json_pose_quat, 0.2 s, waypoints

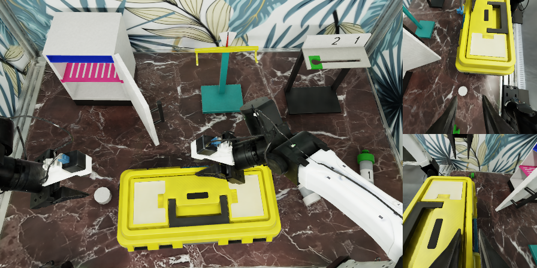R 244 -3 194, -3 84 -53, 100 6 3, 30. L 199 246 214, 9 -63 -77, -99 -15 0, 42. Camera -3 -2 843, 45 0 -89, -1 -100 0
{"right": {"position": [0.244, -0.003, 0.194], "rotation": [0.341, -0.595, -0.643, -0.342], "gripper": 0.030}, "left": {"position": [0.199, 0.246, 0.214], "rotation": [0.223, 0.713, -0.612, 0.258], "gripper": 0.042}}

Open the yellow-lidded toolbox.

{"right": {"position": [0.243, -0.001, 0.181], "rotation": [0.348, -0.603, -0.640, -0.325], "gripper": 0.029}}
